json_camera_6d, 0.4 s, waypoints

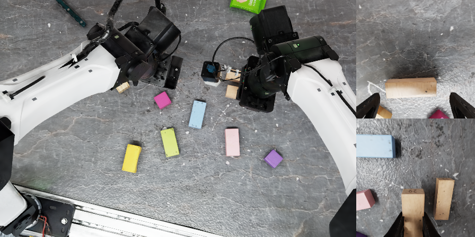R 145 -54 724, -16 15 98, 21 -96 18, 24. L -61 -116 751, 10 -9 99, 96 27 -7, 91. Camera 755, 0 -18 -98
{"right": {"position": [0.145, -0.054, 0.724], "rotation": [-0.964, -0.233, -0.128, 0.209, -0.961, 0.179], "gripper": 0.024}, "left": {"position": [-0.061, -0.116, 0.751], "rotation": [0.260, -0.959, -0.113, 0.961, 0.268, -0.068], "gripper": 0.091}}

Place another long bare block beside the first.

{"right": {"position": [0.148, -0.056, 0.757], "rotation": [-0.959, -0.260, -0.116, 0.236, -0.954, 0.185], "gripper": 0.000}, "left": {"position": [-0.067, -0.123, 0.735], "rotation": [0.232, -0.960, -0.156, 0.969, 0.242, -0.047], "gripper": 0.092}}
